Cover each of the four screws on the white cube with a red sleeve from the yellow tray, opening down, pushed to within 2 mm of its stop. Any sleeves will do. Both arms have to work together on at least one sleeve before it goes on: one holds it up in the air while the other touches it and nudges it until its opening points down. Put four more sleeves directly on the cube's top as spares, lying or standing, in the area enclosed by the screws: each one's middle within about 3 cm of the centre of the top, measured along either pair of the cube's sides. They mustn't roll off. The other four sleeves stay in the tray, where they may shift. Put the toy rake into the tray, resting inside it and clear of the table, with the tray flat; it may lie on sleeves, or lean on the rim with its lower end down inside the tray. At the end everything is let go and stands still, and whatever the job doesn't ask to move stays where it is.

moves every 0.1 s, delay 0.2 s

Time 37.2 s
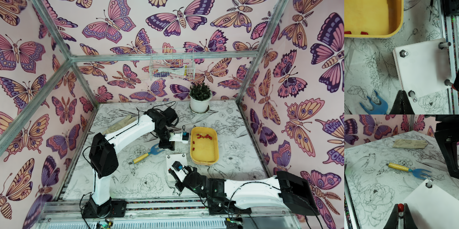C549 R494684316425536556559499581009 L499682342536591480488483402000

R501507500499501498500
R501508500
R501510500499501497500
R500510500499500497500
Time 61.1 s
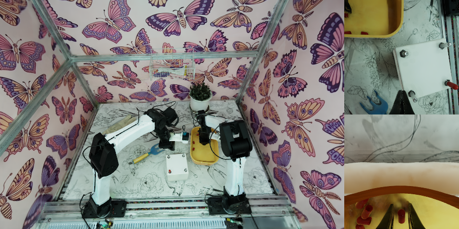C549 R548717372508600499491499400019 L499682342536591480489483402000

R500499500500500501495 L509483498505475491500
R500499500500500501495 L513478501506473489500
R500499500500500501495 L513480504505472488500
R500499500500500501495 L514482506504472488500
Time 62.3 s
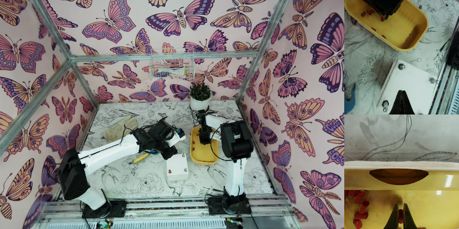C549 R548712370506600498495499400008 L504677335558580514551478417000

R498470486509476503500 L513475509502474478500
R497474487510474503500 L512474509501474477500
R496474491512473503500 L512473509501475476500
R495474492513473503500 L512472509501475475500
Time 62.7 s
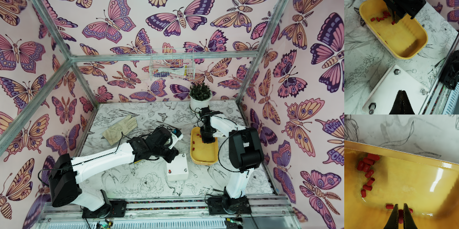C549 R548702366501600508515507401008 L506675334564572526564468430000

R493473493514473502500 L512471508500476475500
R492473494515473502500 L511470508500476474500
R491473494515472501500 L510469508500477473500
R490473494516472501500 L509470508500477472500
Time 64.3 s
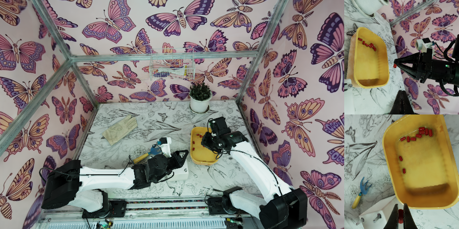C549 R540675348475586545588540472008 L518662331574517565539410479000

R483470498522477495500 L500472502497490465500
R482469498523477495500 L499473501497492466500
R482468499523478495500 L498474500497493467500
R482468500524479495500 L495476501498494472500
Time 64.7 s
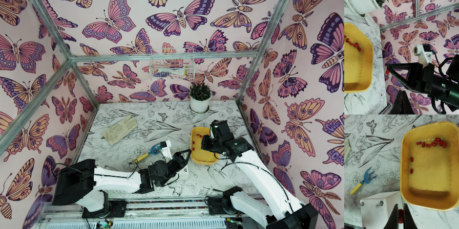C549 R536669344468579552593537500008 L521659330572500570515402484000

R481468501524480494500 L494479500498495476500
R481467502525480494500 L493482501499496483500
R481466504526481494500 L493486501500497487500
R482466507527483494500 L494490501500497491500
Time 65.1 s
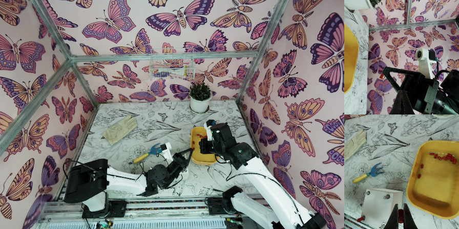C549 R531663341460572557592530527008 L521655330568488572496401487000

R483467508525485495500 L495493501500498494500
R486471509522489496500 L496496500500498496500
R488472510520491497500 L496496500500498496500
R489473510519492498500 L497497500500499497500
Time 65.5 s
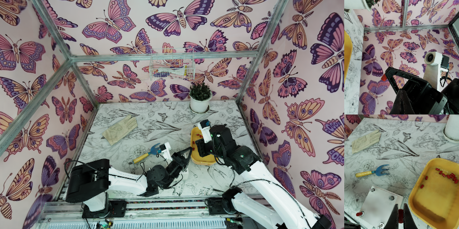C549 R527658341454564562587517546008 L520653330567484573492401486000

R490474510517493499500 L498500500
R490474510517494500500
R491476509515495501500 L499502500
R490476509515495501500 L500502500
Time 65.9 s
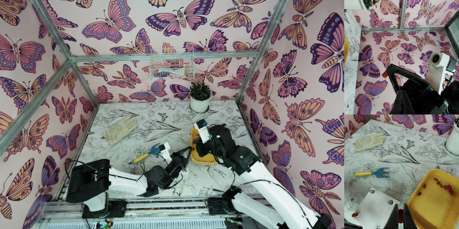C549 R525655342452560564583508555008 L520652330565482574489402486000

R491476509514495501500
R492478508512496502500
R493480507510498503500
R494482506509499504500
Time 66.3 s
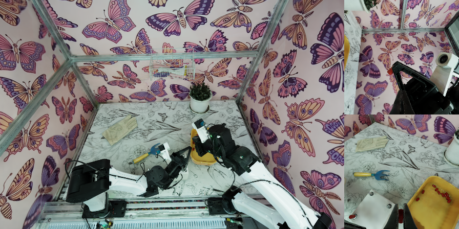C549 R523653343451557566581503559008 L519652331565482574489402486000

R494483506508499504500
R495483506508500504500
R496484506507500504500
R496485505506500504500
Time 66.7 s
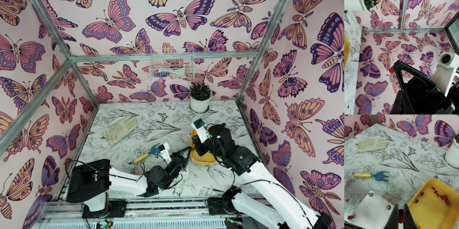C549 R523652343450556566580501560008 L519652331565482574489402486000

R498488504505500503500
R499492502503500502500
R500496501
hold
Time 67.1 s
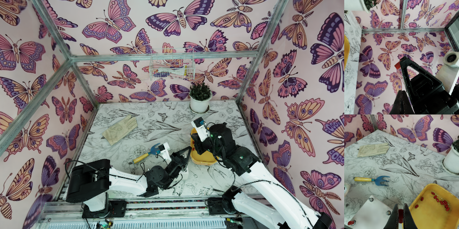C549 R522649344448550569580500560008 L519652331565482574489402486000

hold
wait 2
L509498505498500498500
L518496509497501497500
L517495509497501497500
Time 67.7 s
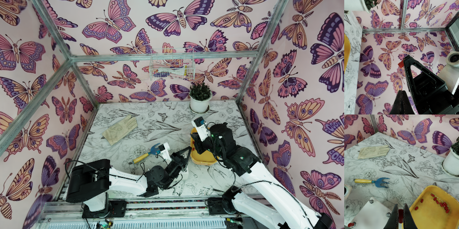C549 R521648344448550569580500560008 L520653331565483574490401487000

L519493509497501496500
L516493511498501495500
L518493512498501495500
L514494510498501496500
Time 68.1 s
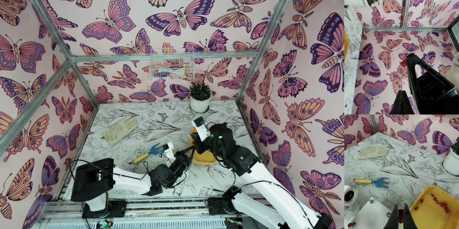C549 R521648344448550569580500560008 L525652332565484574487401490000

L510493509498501496500
L508492510498501496500
L507492512499500496500
L507493511499500497500
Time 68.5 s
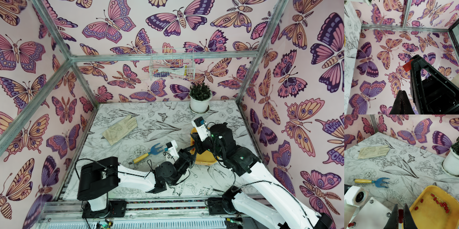C549 R521648344448550569580500560008 L528652335566484574485401492000

L505493511
L502493511
L501493509
L501493506
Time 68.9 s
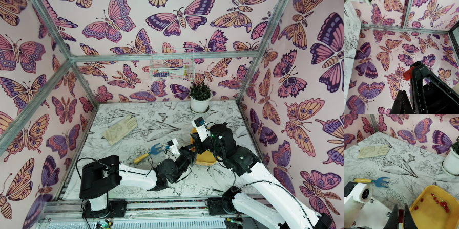C549 R522649344448550569580500560008 L529652337565484574484402493000

L502493503
L502492503500501497500
L502492503
L502492503
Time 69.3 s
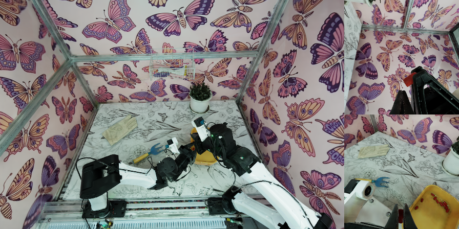C549 R522649344448550569580500560008 L529652338565485574484401494000

L502493503
L501494502
L501498501
hold
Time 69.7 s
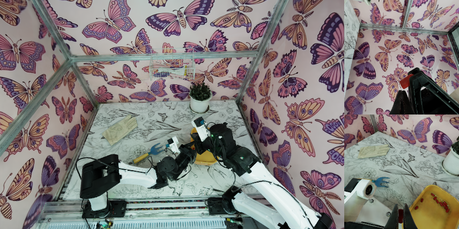C549 R522649344448550569580500560008 L529651339566483574482402494000

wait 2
L498500503
L495499506
L496499505
L495500505
L495501504
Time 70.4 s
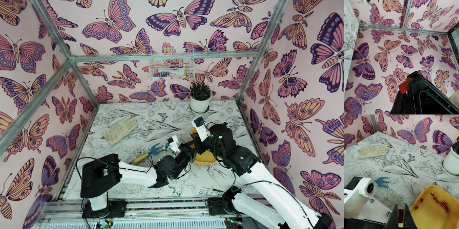C549 R522649344448550569580500560008 L529651341565483574482402494000

L495501503
L493502505
L491504506
L490504507
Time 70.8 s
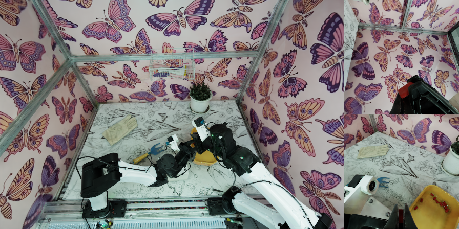C549 R522649345448550570580500560008 L529651341566483573481402494000

L489505507
L490504506
L490504506500497500500
L490504506499496500500
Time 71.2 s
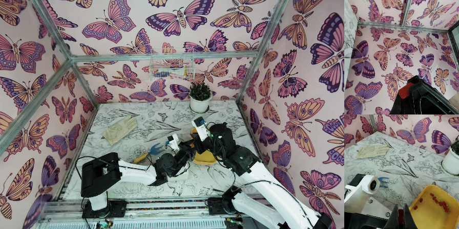C549 R522649345449550570580500560008 L529651341568482571481402494000

L490504506499496500500
L490504506499496500500
L490504506499496501500
L491504506499496501500
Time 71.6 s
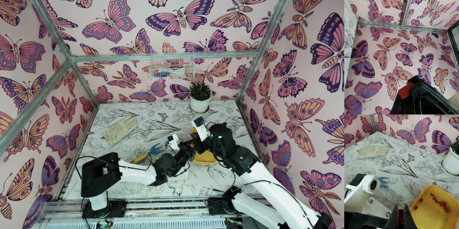C549 R521649345448550569580500560008 L529651341568482571480402494000

L493503507499496501500
L493502507499496501500
R502499500 L494502507499496501500
L494502507499496501500
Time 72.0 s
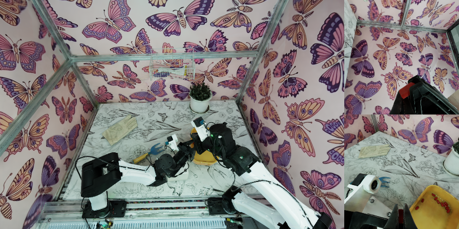C549 R521649344447550568579501561008 L528651341569481570480402494000

L494502507499496501500
L494502507499496501500
L494503507499496501500
L493504509499496501500
L491505511499496501500
L490505512499496501500
L490505512499496501500
L490505513499495501500
L491505513498494501500
L491505513498494501500
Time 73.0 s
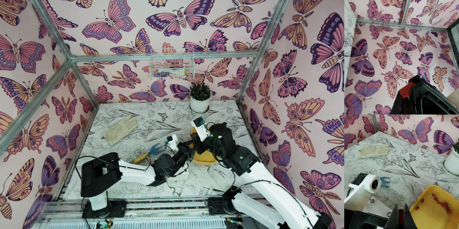C549 R521649344447550568579501561008 L528651341570481569480402493000

L491505513498494501500
L491505513498494502500
L491505513498494502500
L491505513498494502500
L492504511498494502500
L494504508498494502500
L495503507498494502500
L495503507498494502500
L495503507498494501500
L495503507498494501500
L495503507498494501500
L495503507498494501500
L495503507498494501500
L495503507498494501500
L495503507498494501500
L493504510498494501500
L491504513498494501500
L489504516498494501500
L487505518498494501500
L487505518498494502500
L486505519498493502500
L486506519498492502500
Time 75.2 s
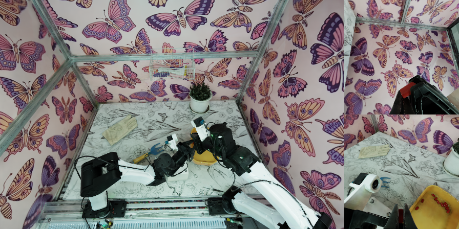C549 R521649344447550569580500561008 L528651341571481567480402494000

L487506518498491502500
L487506518498491502500
L487506518498491502500
L487506518498491502500
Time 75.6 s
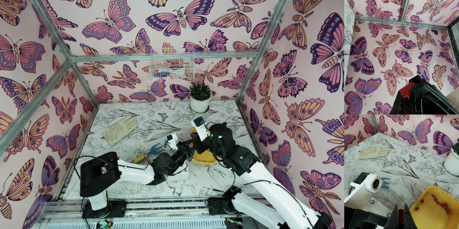C549 R521648345447550569580500561008 L528651341572481567480402494000

L487506518498491502500
L488506517498491502500
L489506515498491502500
L491506513498491502500
L492505511498491501500
L494505508498491501500
L496504506498491502500
L495504507498491502500
L496504507498492502500
L496504508498492502500
L496503508499493501500
L496503508499493501500
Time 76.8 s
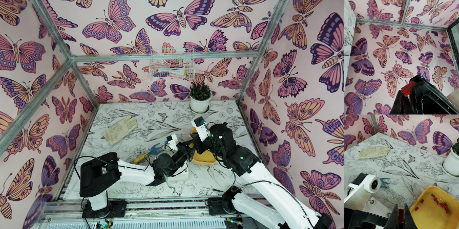C549 R521648344447549569580500560008 L528651340570481568480402494000

L496503508499493501500
L496503508499493501500
L496503508499493501500
L496503508499493501500
L494503511499493501500
L492503514499493501500
L490504517499493501500
L488504519499493501500
L486504522499493501500
L483505524499493501500
R499502499 L483505524498492501500
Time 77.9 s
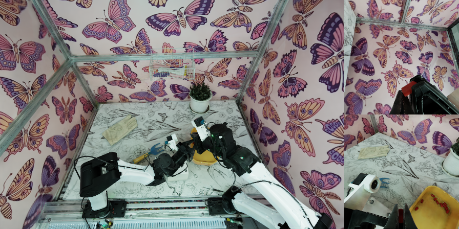C549 R521648345448549570580500560008 L528651341571481568480402494000

R499502498 L482506524498491501500
R500502498 L483506524497489501500
R500503498 L483506524497489501500
R500503498 L483506524497488501500
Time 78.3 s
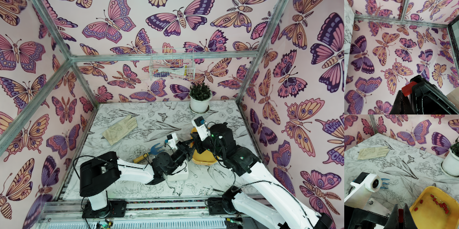C549 R521648345448549570580500560008 L528651341573480565480402493000

R500503498 L483506524497488501500
R500503498 L483506524497488501500
R500503498 L483506524497488501500
R500503498 L486506520497488501500
R500503498 L488505517497488501500
R500503498 L489505515497488501500
R500503498 L491505513497488501500
R500503498 L492505511497488501500
R500503498 L494504509497489501500
R500503498 L496504507498490501500
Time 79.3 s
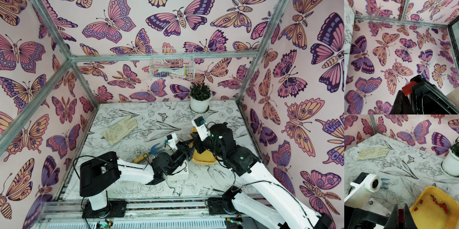C549 R521648345448549570580500560008 L528651341572481566480402494000

R499503498 L497503507498491501500
R499502498 L498502507498492501500
R498504500 L502498501500497500500
R497502502 L509496493
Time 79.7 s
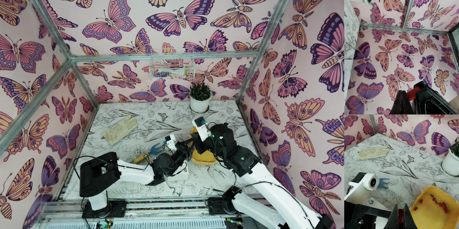C549 R522648344448549570580500560008 L524653344565484574482402495000

R497500503 L511493490502504499500
R497498502 L512493489502505499500
R497497502 L512493489502505499500
R497496502 L511494492502504499500
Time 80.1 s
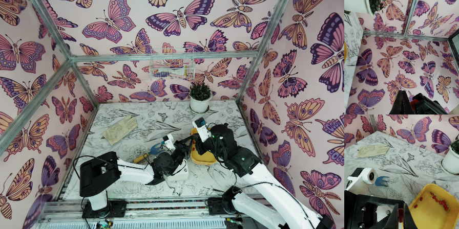C549 R522649344449551569580500560008 L523654346562485577483402495000

R498496502 L510494492502504499500
R497497501 L509495491502504499500
R496497501 L508495491502505499500
R496497500 L507495491501505499500
